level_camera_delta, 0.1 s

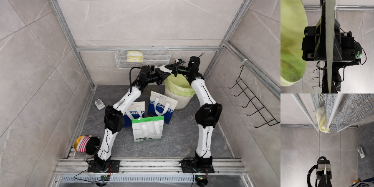R 188 504 687, -91 5 42, 6 100 0, 0. L 189 502 603, 94 -1 34, -2 -100 2, 0. Camera 887, 0 76 65, 100 1 0

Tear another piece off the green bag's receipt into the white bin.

R501501501500500500499 L500497499501501499534
